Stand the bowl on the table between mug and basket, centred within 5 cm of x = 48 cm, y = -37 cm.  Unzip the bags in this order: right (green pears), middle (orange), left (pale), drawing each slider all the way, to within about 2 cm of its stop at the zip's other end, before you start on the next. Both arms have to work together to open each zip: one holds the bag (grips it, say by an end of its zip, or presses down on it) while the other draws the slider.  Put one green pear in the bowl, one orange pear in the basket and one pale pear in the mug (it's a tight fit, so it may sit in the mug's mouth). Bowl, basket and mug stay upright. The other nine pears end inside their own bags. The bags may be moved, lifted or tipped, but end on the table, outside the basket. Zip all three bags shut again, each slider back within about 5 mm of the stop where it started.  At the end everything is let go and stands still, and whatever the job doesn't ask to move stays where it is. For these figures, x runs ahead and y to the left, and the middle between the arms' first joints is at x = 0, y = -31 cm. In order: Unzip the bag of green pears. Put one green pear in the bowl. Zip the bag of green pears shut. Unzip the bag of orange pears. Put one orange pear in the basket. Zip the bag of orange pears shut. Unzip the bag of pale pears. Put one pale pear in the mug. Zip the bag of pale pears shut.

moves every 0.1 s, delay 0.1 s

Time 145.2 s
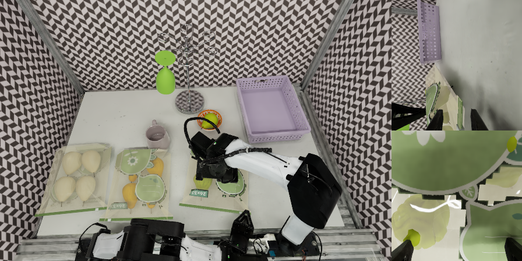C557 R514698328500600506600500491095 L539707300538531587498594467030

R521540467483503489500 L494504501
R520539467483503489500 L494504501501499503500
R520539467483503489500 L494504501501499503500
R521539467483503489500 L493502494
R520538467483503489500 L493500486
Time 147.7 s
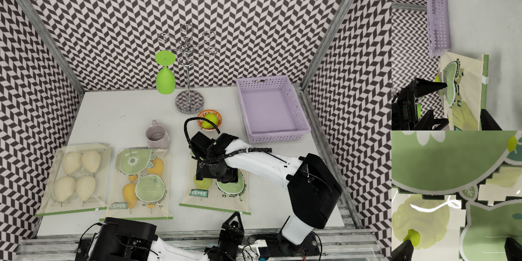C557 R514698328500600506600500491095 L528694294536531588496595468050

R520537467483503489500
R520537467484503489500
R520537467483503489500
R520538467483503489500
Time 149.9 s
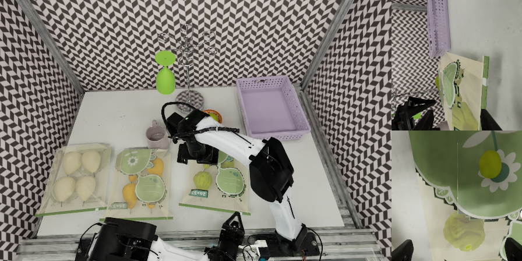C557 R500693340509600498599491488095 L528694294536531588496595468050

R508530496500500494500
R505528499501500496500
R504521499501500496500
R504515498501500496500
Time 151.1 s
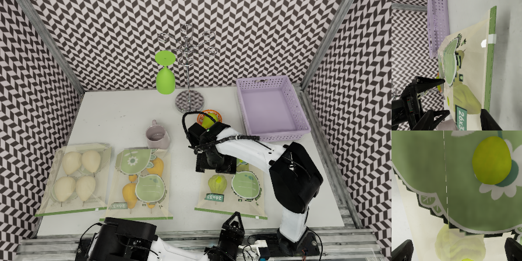C557 R518699335510599500599490488095 L528694294536531588496595468050

R558515486497494494500 L486482541489491495500
R558515487496493494500 L481474554487488492500
R559515487496493494500 L470470564483485490508
R559515486496492494500 L463471568481484489508
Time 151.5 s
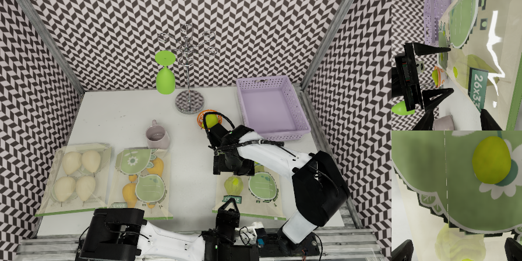C557 R533699333510599502599490491095 L524689306529538588503591459052

R560515486496492494500 L452476567479483489508
R559515486495491494500 L445480563478482488500
R558515486495491495500 L438486555477482488507
R557514486494491495500 L433489548477482487505
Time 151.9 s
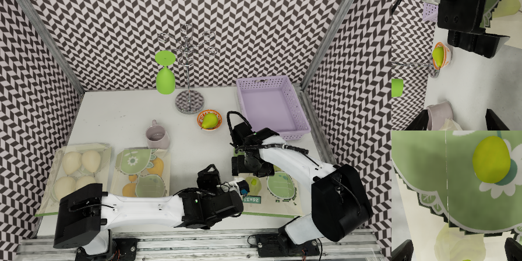C557 R550700333511599504599489495095 L508679329517550585526581447062

R555514486494491496500 L427494539476481487507
R554514486494491496500 L423497532475480486505
R552513487494491497500 L419502521474478484507
R551513487494491498500 L417506512473477483505
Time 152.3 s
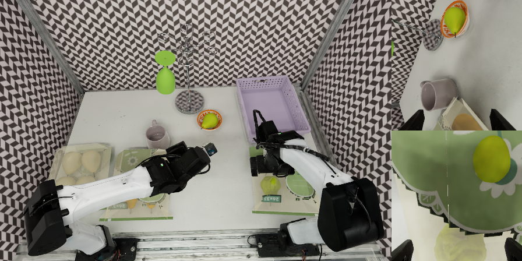C557 R567700334514599505599486498095 L484674345507565576551563441071

R549513488493491498500 L420512499469475485508
R548512488494491499500 L425515491466474486506
R546512489494491500500 L434520480463473487507
R545511491494491500500 L441518474462472486505
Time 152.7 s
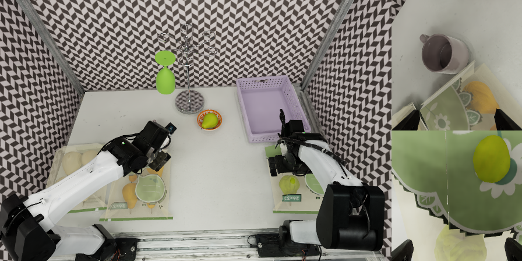C557 R584700334516599505599484501095 L455676348497583556576539447080

R538511492494492501500 L449521466462470484507
R531510494495492501500 L454525461462469483505
R517510494496493502500 L463529458465469480506
R505510494496494503500 L471529458470469479500
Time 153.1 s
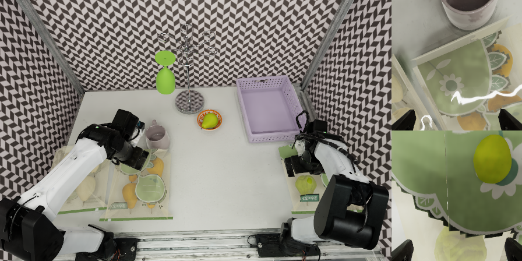C557 R598701334518598504598481504095 L436682341496597524594512468089

R496501494496496503500 L481527461477473480500
R493492493496497503500 L489524466482476481500
R492484494497498503500 L498512479489485486500
R492477494497499503500 L504503489495491490500
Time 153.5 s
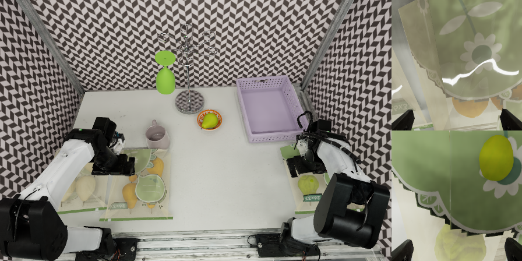C557 R599700334518598503598482508095 L427691330509600503600491496091

R493482493 L506497496498496494500
R494489492 L505497496499497496500
R494496491 L503497496499498497500
R494497493 L502497496499498497500
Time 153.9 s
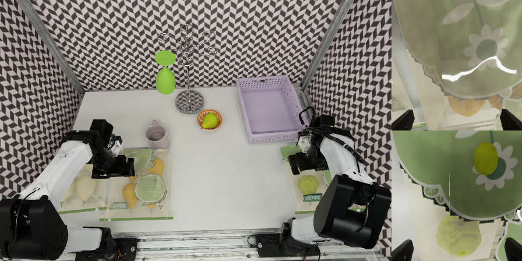C557 R598695334517599502598483508095 L428692329513599501599487501091

R495497495 L502498496498499498500
R496497496 L501499497
R497497497 L499500498
R497499498
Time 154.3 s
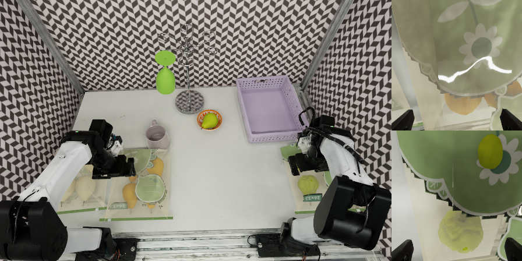C557 R598695332516599501598484508095 L429691329515599501599485501091

R498500499
hold
hold
hold
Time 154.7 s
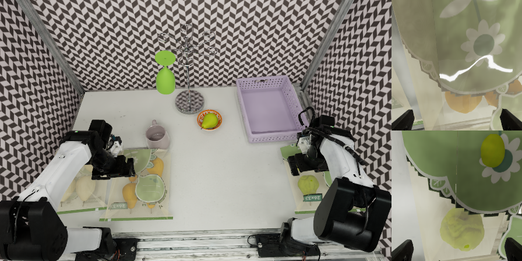C557 R597694332516599501598484509095 L429691328516599501599484502091

hold
hold
hold
hold
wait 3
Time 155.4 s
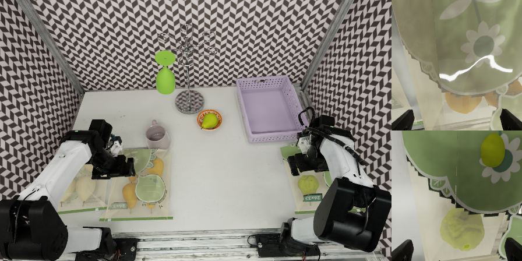C557 R597694332516599501598484509095 L429691329516599500599484502091

hold
R489501500499497498500 L503509497
R478500502497494497500 L505518493
R453498499494487493489 L505527492
R438495496492484489489 L504532494
R428491485493480483484 L504528500
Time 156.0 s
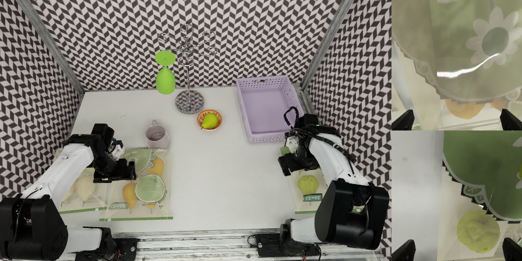C557 R586695334518598500596483522087 L429696326516599498599484503091

R429488476495479479490 L503526503
R436482467501478475484 L503519502
R443477463508476473489 L503512502
R450475465516475476486 L513511499501499500500
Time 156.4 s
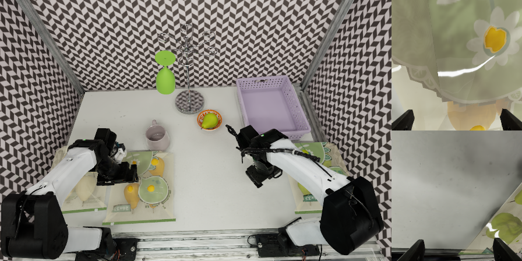C557 R557692325533594506578469555068 L430701327517599500599483503091

R455474469522474479491 L523511496
R453479479526473484490 L542511493500496501500
R448483489528471488495 L555510489499493501500
R437491500529469493500 L562510490498489502500
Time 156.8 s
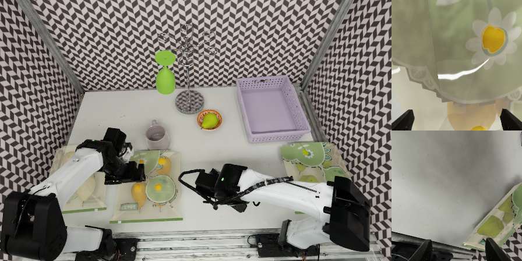C557 R537687312539584536546448572053 L439701328518598502598482501091

R428496507530467497500 L562510494497485502500
R418502507530467501500 L561509502497482502500
R410504503530466503500 L563509507498482502500
R407505492530465504500 L552509508499484502500
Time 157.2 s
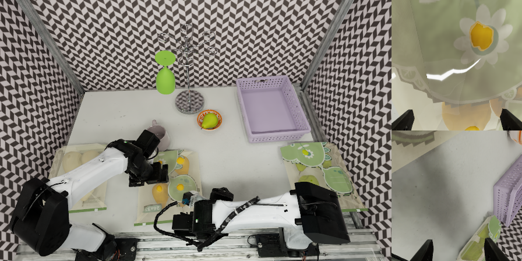C557 R516689308524571567517429569052 L460701327517598502598482507091

R406504483530465505500 L542509509499487501500
R412503471531467506500 L522510505500490501500
R417501463531469508500 L511510502500493501500
R435498466527476508500 L504500499500496501500
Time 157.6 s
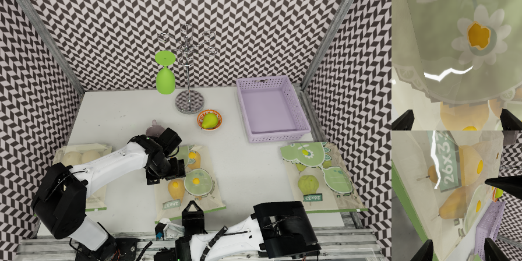C557 R491695299493553585496415553052 L472701330517599503597483517091

R451495473522483508500 L503490499
R469490488516491507500 L515485495499500505500
R481489497512496505500 L525483490499501508500
R489490502509499504500 L537490483498502513500
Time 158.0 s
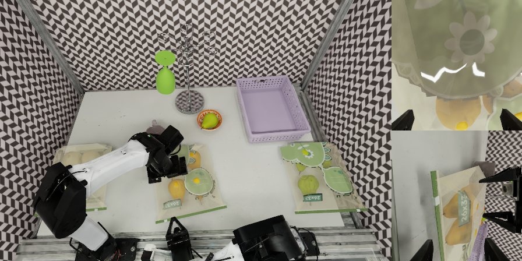C557 R478697290474539589492408538052 L476697330516599503597483519091

R492493502507499502500 L538499479496502517500
R493494502506499502500 L522513483497499516500
R494495502506500501500 L506522489498497512500
R496496502505500501500 L484531488496496513500
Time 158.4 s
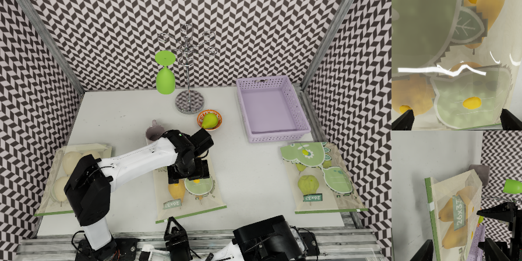C557 R476695290472535589494407535052 L491696326508600500599492513091

R497498501504500500500 L476537487494497515500
L473541484492499516500
L469548480490499519500
L469548480490499519500
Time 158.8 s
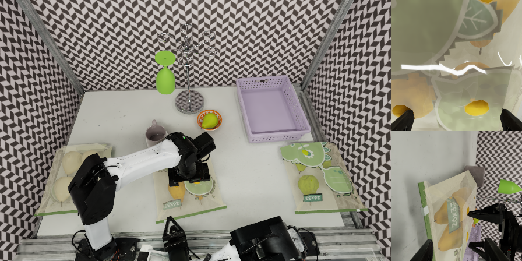C557 R475694290472531591494405531052 L491698325505600499599495515091

L469547480490499519500
L470546481491500518500
L470545481490500518500
L470546481490500518500
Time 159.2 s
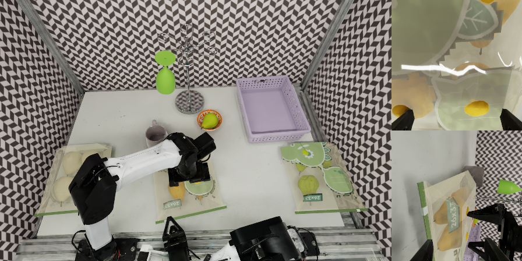C557 R475694290472531591494405531052 L491698325504600500599496515091

L470546481490500518500
L470545481490500518500
L470546481490500518500
R496514498499499500495 L470545481490500518500
R492527496499498500495 L470545481490500518500
R489538494499497500493 L470546481490500517500
R488543493499497500493 L470545481490500517500
R490530501499497501493 L470545480490500517500
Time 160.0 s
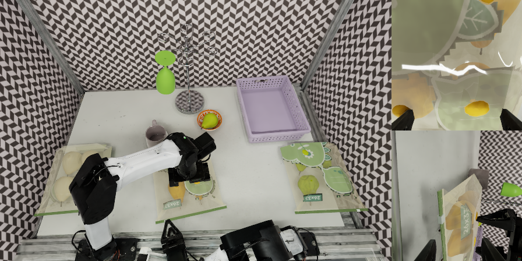C557 R473702289471531591493405530044 L491699325504600499599496515091

R491516509499498502493 L470545481490500517500
R491504516498499503493 L470545481490500517500
R490500520498500503494 L470546481490500517500
R492498516498500503500 L470545481490500517500
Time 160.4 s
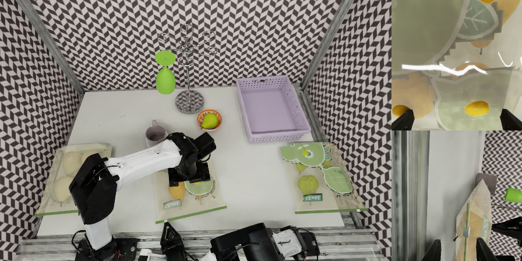C557 R471708291469531590490405529035 L491699325504600499599496515091

R495497508498499503500 L470545481490500517500
R496496502497499503495 L470545481490500517500
R498496500497499503495 L470545481490500517500
R499496500497499503493 L470545481490500517500
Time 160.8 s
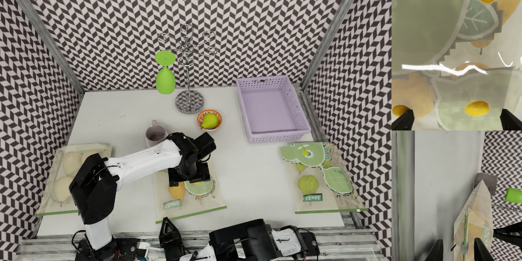C557 R470709294470530591490405528030 L491699325504600499599496515091

R499496501497499503493 L470545481490500517500
R499495501497500503493 L470545480490500517500
R498494500498500503493 L470545481490500517500
R498497499498500502493 L470545481490500517500
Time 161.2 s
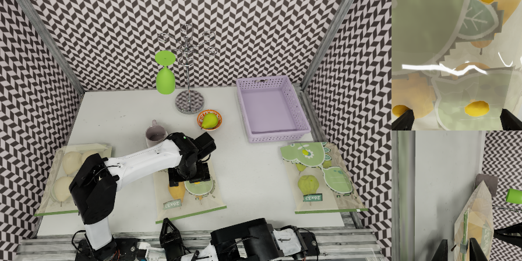C557 R470708294469531590491405530020 L491699325504600499599496515091

R499499500499500501493 L470545481490500517500
R500500501500500500493 L470545481490500517500
R500500500500500500495 L470545481490500517500
R500500500500500500495 L470545481490500517500
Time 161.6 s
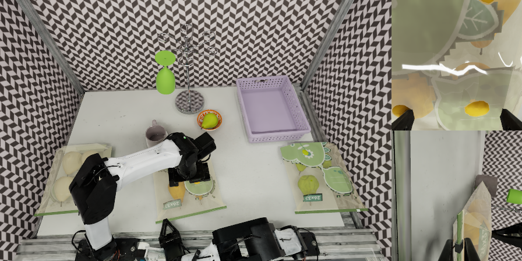C557 R469708294468532589492405531010 L491699325504600499599496515091

R500500500500500500495 L470545481490500517500
R501500500500500500495 L470545481490500517500
R500500500500500500495 L470545481490500517500
R507500501500500500506 L470545481490500517500
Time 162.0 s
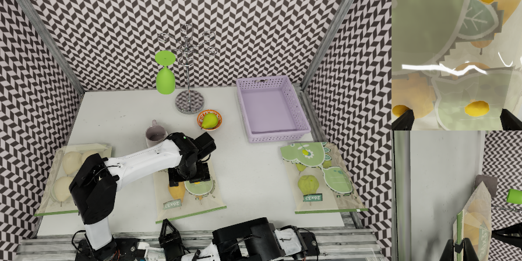C557 R469708294468532589492405531009 L491699325504600499599496515091

R514501503 L470545481490500517500
R514501503 L470545481490500517500
R509501502 L470545481490500517500
R503501501 L470545481490500517500
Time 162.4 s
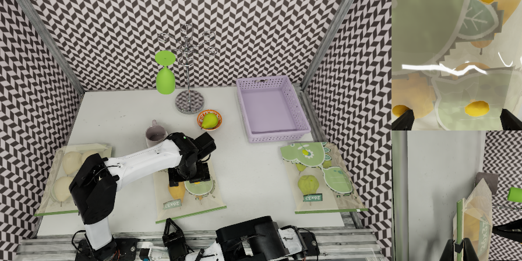C557 R472708295468532589492405531009 L491699325504600499599496515091

L470545481490500517500
L470545480490500517500
L470545481490500517500
L470545481490500517500
L470545481490500517500
L470545481490500517500
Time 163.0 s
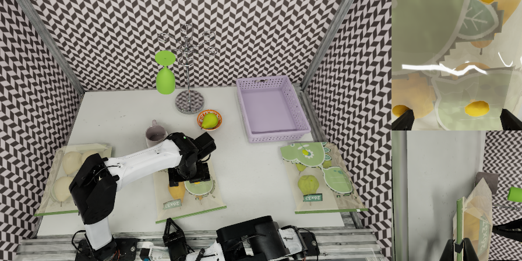C557 R472708295468532589492405531009 L491699325504600499599496515091

L470545481490500517500
R513501502501501500490 L470545481490500517500
R524501504 L470545481490500517500
R542502508 L470545481490500517500
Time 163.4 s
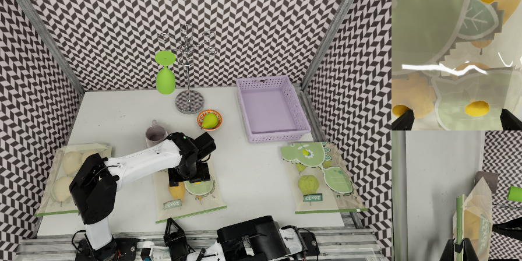C557 R474708295468532589493405531009 L491699325504600499599496515091

R554502510 L470545481490500517500
R560502512 L470545481490500517500
R561502512 L470545481490500517500
R561502512 L470545481490500517500
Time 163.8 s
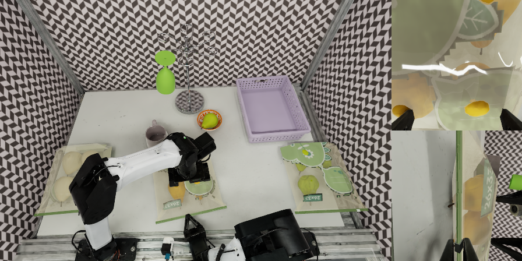C557 R491708298468532589493405531009 L491699325504600499599496515091

R561502511 L470545481490500517500
R559502511 L470545481490500517500
R557502511 L470545481490500517500
R547502509 L470545481490500517500
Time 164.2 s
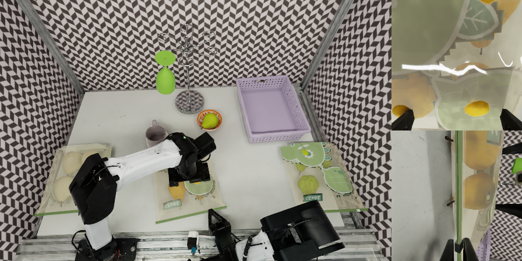C557 R511708303468532589493405531009 L491699325504600499599496515091

R537502507 L470545481490500517500
R521502504 L470545481490500517500
R513502503 L470546481490500518500
R512502505501502498523 L470546481490500518500
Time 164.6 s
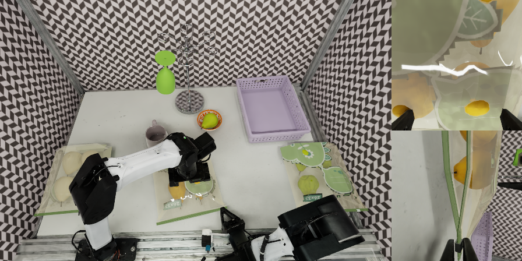C557 R519708304466532589494405532008 L491699325504600499599496515091

R512502505501502498523 L470545481490500518500
R511502504501501497518 L470545481490500517500
R503500502 L470545481490500517500
L470545481490500517500
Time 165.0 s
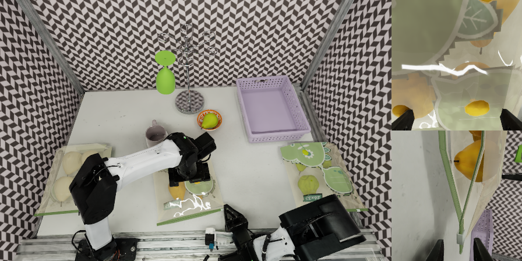C557 R523708305468532589493405532030 L491699325504600499599496515091

L470545481490500517500
L470545481490500517500
L470545481490500517500
R500498490 L475537484493500515500
R502497480 L479529488495500512500
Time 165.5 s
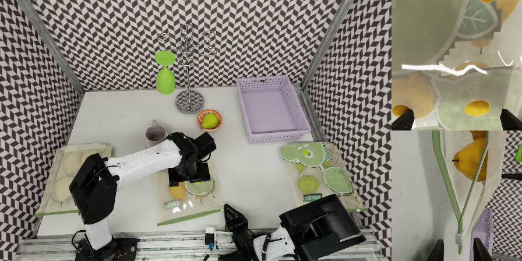C557 R523708305468532589494405532030 L491699325504600499599496515091

R498492475498502507500 L487515494498499507500
R499489477497505514500 L493503499501499503500
R497485487493510525508 L492490499501499503500
R491485491490512532508 L492477499501499503500
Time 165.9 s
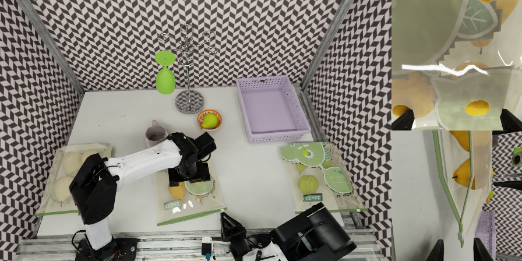C557 R518706297465532588504406535031 L491698325504600500599496515091

R484486492488512538509 L491475512502499503500
R478488491487511542505 L491476526503499502500
R474492490487511544507 L486486549505498503500
R472496490487510545505 L483497565506499505500
